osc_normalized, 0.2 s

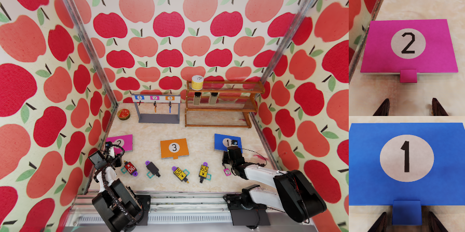R 267 -278 17, 68 -13 -72, -19 -98 0, 52. L 238 434 62, 70 11 -71, 16 -99 1, 52. Camera -131 77 889, 64 0 -77, -1 -100 0

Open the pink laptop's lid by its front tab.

[-0.002, 0.003, 0.002, 0.000, 0.000, 0.000, -0.11, 0.000, 0.000, 0.000, 0.000, 0.000, 0.000, -0.08]
